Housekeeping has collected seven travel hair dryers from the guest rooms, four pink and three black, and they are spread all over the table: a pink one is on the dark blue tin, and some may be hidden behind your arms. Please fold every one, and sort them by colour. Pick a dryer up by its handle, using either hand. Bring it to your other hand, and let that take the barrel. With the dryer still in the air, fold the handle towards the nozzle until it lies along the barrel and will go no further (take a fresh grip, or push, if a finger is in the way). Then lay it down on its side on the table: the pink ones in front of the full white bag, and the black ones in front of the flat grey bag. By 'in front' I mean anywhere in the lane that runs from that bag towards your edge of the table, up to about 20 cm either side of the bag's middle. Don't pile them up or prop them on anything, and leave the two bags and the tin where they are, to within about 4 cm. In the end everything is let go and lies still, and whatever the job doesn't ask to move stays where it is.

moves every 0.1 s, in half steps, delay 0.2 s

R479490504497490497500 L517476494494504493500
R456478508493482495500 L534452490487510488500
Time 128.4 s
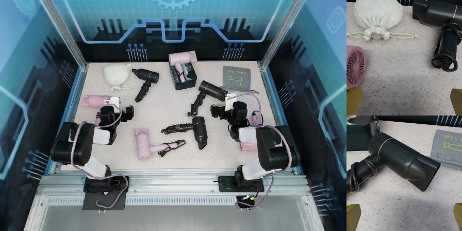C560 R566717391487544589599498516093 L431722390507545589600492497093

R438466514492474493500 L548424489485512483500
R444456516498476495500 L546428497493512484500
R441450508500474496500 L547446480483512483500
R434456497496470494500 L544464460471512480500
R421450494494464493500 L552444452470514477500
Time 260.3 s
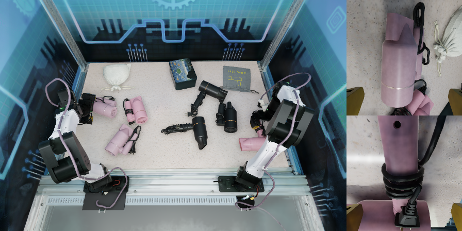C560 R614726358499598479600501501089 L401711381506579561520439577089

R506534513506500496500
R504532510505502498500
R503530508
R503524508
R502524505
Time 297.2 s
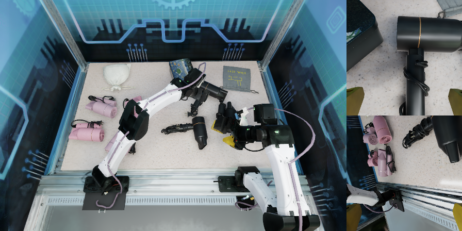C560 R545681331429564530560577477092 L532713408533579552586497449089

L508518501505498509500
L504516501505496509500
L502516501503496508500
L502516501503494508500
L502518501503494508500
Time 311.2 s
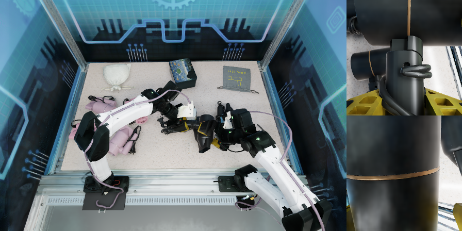C560 R534695335430564531560576477092 L517699351564575485485493401033

R492488525513502501500
R494488521513502501500
R496488516510502502500
R496492509506500500500
R499496504
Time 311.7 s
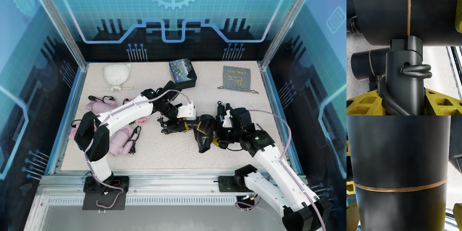C560 R533694338430563534560577480092 L517699351564575485485493401033

hold
hold
hold
R500498500500500500460
R500498500500500500460
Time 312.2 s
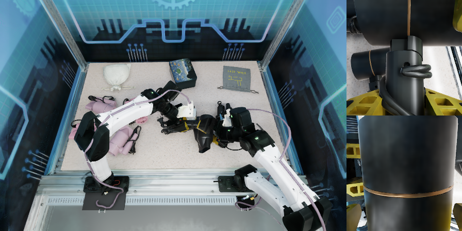C560 R533694339430563535560578481092 L517699351564575485485493401033

R500498500500500500460
R498496499499500502460
R498498499499500502460
R498496499499500502460
hold
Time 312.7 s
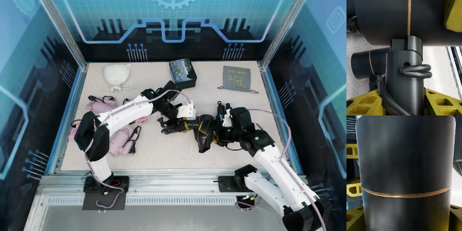C560 R533694339431563535560577480065 L517699351564575485485493401033

hold
L500500500500500500528
L500500500500500500528
L500500500500500500524
R497492501
R497486501507498503490
R497486503507498503490
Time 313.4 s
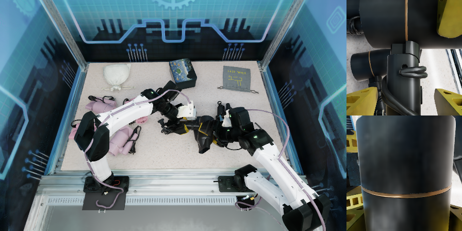C560 R534696338432565533561575477065 L517699351564575485485493401060

R497486503507498503490
R497486503507498503490 L487474506
R497488503506498502490 L477446508
R497490503506498502490 L468420509
R497492503 L469424507
R497492503 L460432519
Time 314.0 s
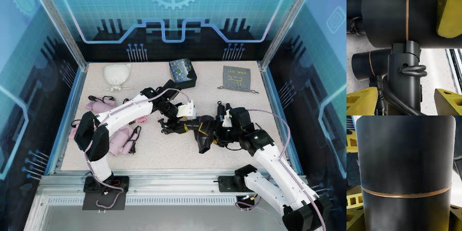C560 R534696338432565534561576477065 L517695352565575485485493401060

R497492503 L457442528496504505500
R497492503 L456446540495506507500
R497494503 L468478526493506508500
R497494503 L476524516487506512460
R497494501 L480546511486506514460
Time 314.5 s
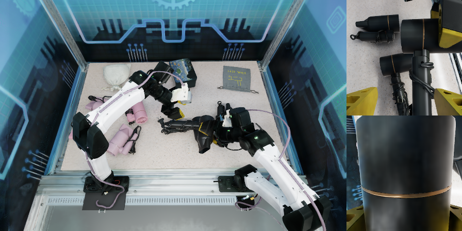C560 R533695338431564534561576478065 L512678362568573491486500401060

R497496501 L486542524489506511460
L486532529493504508478
L488524523493504506493
L491520516492504503500
L492520514492504503500
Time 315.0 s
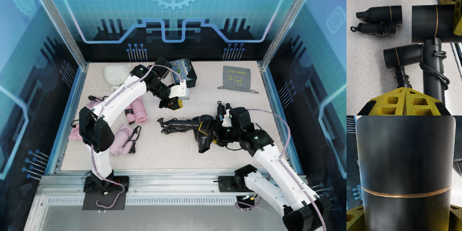C560 R533695339431564534561577479065 L509683366564575487485496401000

L492522514491502505500
L492522514491502505500
L492524514491502505500
L493520508491502505500
L492518503491502505500
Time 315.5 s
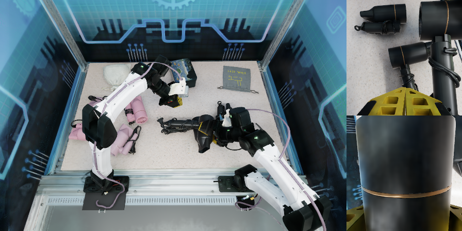C560 R533695339431564534561577479065 L509684370565575487484497401000

L492516499491502505500
L494514498491502505500
L494516498491502505500
L494516500492502503500
L494516498492502503500
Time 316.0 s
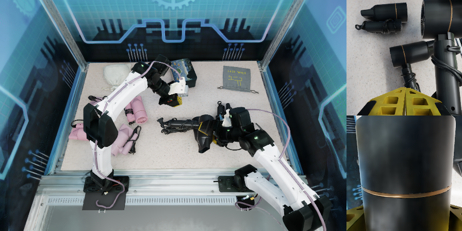C560 R533695339431564534561577479065 L509685370564575486483496401000

L494510498
L497504497
hold
hold
hold
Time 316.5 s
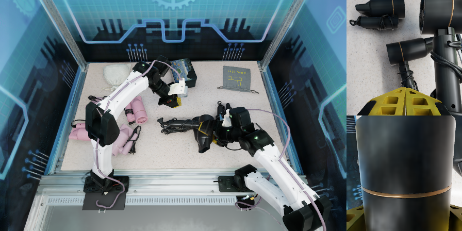C560 R533695339431564535561577480065 L508687370563576483483492402000

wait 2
L501528503
L505558504
L505588504
L504570506
L515554489508498497500
L525548469510498496500
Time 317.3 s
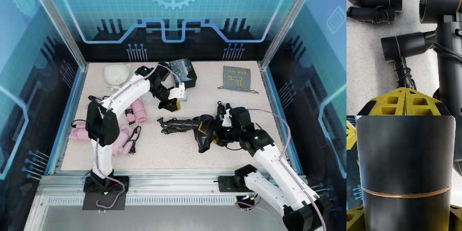C560 R533695339431564535561577480065 L508697368561577480483488402000

L522536466508498497500
L506500453513498494500
L488472450516498491500
L475468449515496495500
R503502503 L482470437512496496500
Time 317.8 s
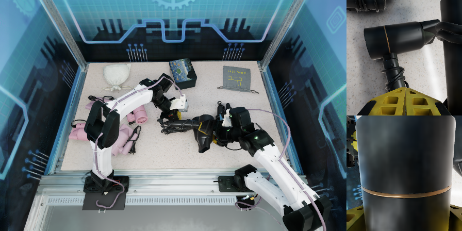C560 R533694338430563534560577480065 L508707361561576479482487402000

R511506509501506496490 L487480419507498499500
R513508512500508496490 L492488417
R513508512500508496490 L506486410
R511508509500508496490 L518486408
R508508507500506496490 L520488413
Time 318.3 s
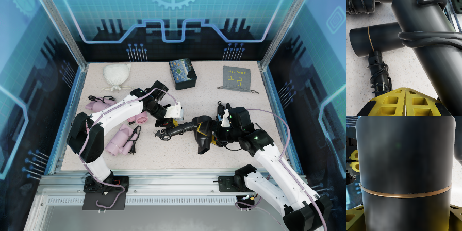C560 R532694337428562532559578481065 L505703350563576484483493402000

R505506504 L532486420
R504504501 L540486438
L544486451503494497500
R497502497 L538488459503494497500
R494500493 L534486475504492495500
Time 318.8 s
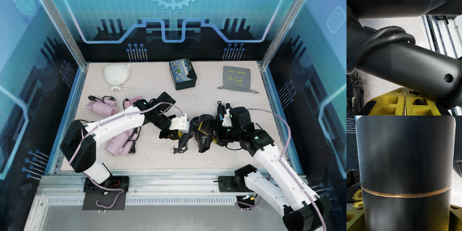C560 R533694339432564535561577480065 L511702336560577480481490402000

R494500493 L532486485507492494500
R494500493 L533484494507494492500
R496500494 L532484496507494492500
R496500494 L535482499507496492500
R496500494 L538482498507496492500
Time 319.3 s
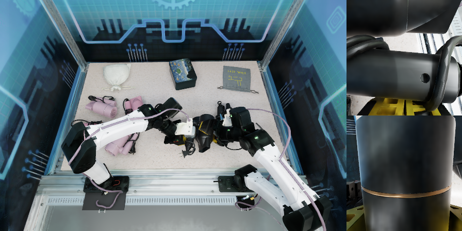C560 R534694339432564536561577480065 L514702332560578480482488402000

R496500494 L541482499510496491500
R496500494 L538482502510496491500
R497500497 L535484505510496491500
R497500497 L531484508508496490500
R497500497 L529484507510498491500
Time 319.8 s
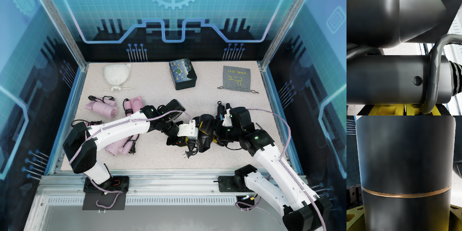C560 R533694339432564535561577479065 L516702330559578480483488402000

R497500497 L529484507510498491500
R497500497 L527484507511498489500
R497500497 L527484507511498489500
R496500494 L527482507509500489500
R496500494 L525482508509500489500
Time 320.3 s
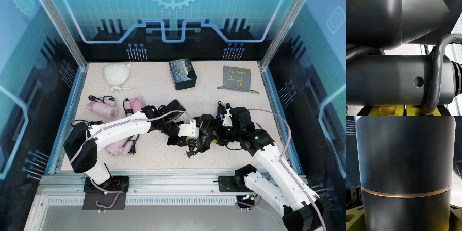C560 R534694339432564536561577479065 L517702330559579481484488402000

R497500497 L522482509507502488500
R497500497 L520482508507502488500
R497500497 L520482508507502488500
R495500496 L520482508507502488500
R495500496 L519482506504502489500
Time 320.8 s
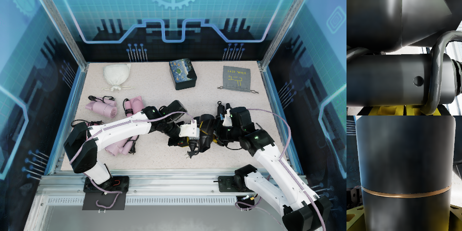C560 R534695339432564536561577479065 L517702330558579483486489402000

R495500496 L519482506504502489500
R496500494 L519482506504504489500
R496500494 L519482506504504489500
R495500496 L519482506504504489500
R495500496 L519482506504504489500
R495500496 L519482506504504489500
R495500496 L519482506504504489500
R495500496 L496476511504504489500
R495500496 L474468517504504489500
R496500494 L450462523504504489500
R496500494 L431456522504504489500
R500504496 L434466510502502494500
R504506501 L423450508497504503540
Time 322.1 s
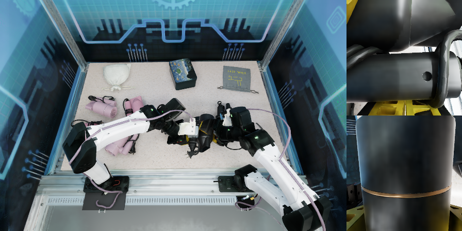C560 R533694339430563534560578480065 L516697335564576486485494401000

R509508506 L413436512488504513540
R509508506500504496490 L415454509484500517530
R509508506501504496490 L424492487480500522506
R509508506501504496490 L431542457473502530500
R509506506501504496490 L437550453473502530500
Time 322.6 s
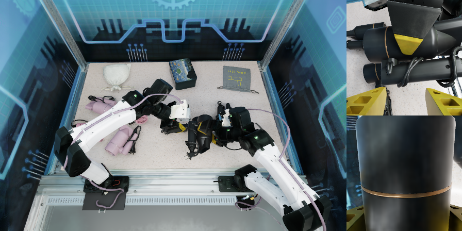C560 R532694338429562533559578480065 L512680344572569493484507401044

R509506506501504496490 L441546459474500526500
R507506503 L444544462475498524500
R507506503 L448540464475498524500
R506506502 L453534466478498522500
R504504501 L459524473482498519500
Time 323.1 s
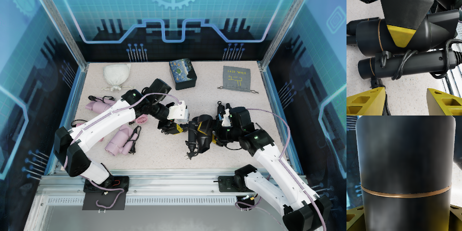C560 R532694338429562533560578481065 L509683341568572488482501402044

R503504499 L466518478486498514500
L475514481489498511500
L484510485493500508500
L492506493496500505500
L497502497
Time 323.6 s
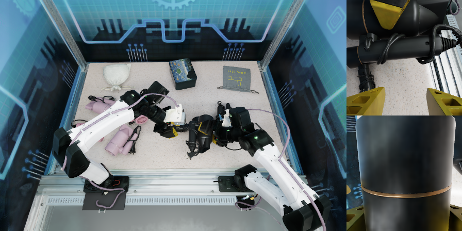C560 R533695338430563534560577480065 L504685338564576484483494402044

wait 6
L503498503
hold
hold
R531504504500510494490 L498520521503496499540
R561506505501518487490 L494542541504492500540
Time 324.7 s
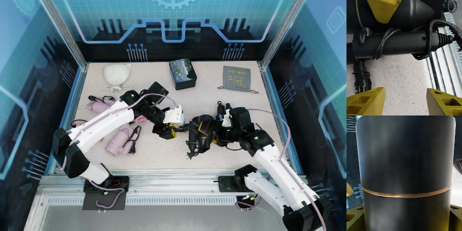C560 R533694338430563534560577480065 L504686338562576483483492402044

R585510504499526482490 L491562559507488499526
R590512497495524481490 L494568569510486497507
R589510493493520480490 L501566574512486496500
R588504490492518482490 L505566579514486497500
R558492489496508488490 L506554565513490499500
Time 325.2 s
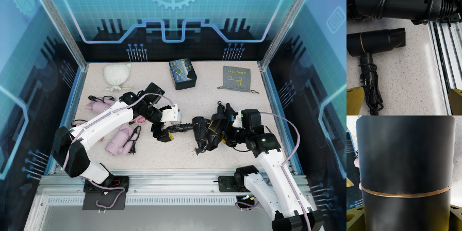C560 R549697341444569546561572467065 L501694345564576489490494401089

R552488484497506492490 L514554568512486503500
R553490480496508494490 L524554570509482504500
R568490480493514495490 L528564580506478507500
R542488480496506500490 L521554567504480506500
R536490480497504503490 L528556559502480505500
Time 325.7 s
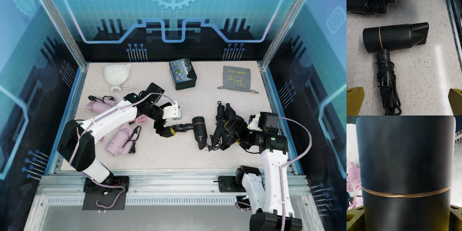C560 R567699341462575554561564453065 L503703355565576496496498400089

R538496481495506507490 L540554555506482502500
R552500482495516507490 L550566552506482502500
R557502482497516507490 L539552544504486501500
R552504482501514507490 L529528529506490500500
R552508482501514509490 L519508523507492499500
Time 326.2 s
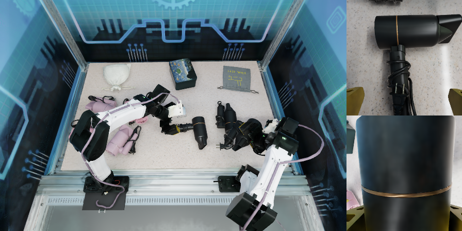C560 R583701338477578558554560441065 L508714362563578500504497400089

R524504488503506510490 L514506519504494500500
R519516490504504512490 L514508514504494501500
R523528490506508513490 L513510512504494501500
R540542486506516513490 L511508511
R526534493506510513490 L507506509
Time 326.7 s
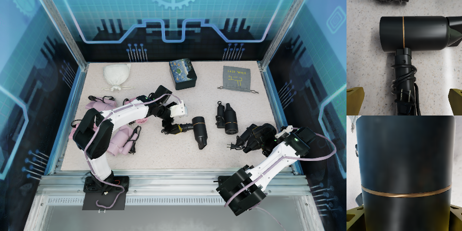C560 R596704334488579560546558433065 L509715364563577503506499400089

R517544505508504512490 L501504507
R512556513509502510490 L500500504
R507560514511504511490
R504564512509504510490
R498564514510502508490
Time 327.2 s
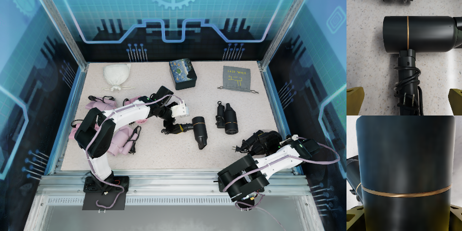C560 R603716332492580560539558428065 L510716365563578505508500400089

R492558514509500510490
R488550513508500512490
R491534511509498510490
R489526511509498510490
R485514511508498512525
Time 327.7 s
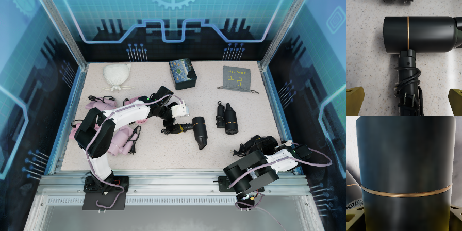C560 R605728333494579561539558428065 L510715365563578505508500400089

R481506510507498514525
R478504506507498516522
R474508500501498518500
R471512497501500520500
R471512497499500519500
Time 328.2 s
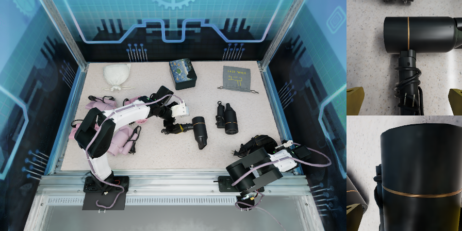C560 R607729334496577564541560431090 L510715365563578505508500400089

R471510497500500517500
R477486478498500514500
R482462458497500514500
R489442448496498509500
R490428461497492503500
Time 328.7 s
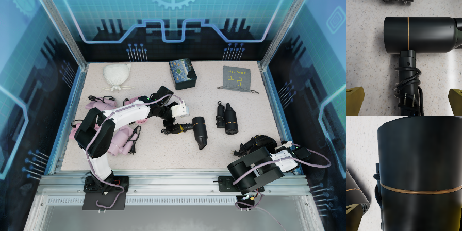C560 R605728332493576565535563430090 L510715365563578505508500400089

R476432473496486500500
R464442481494486504500
R467460487496488505500
R473466487494492504500
R479470487494494504500
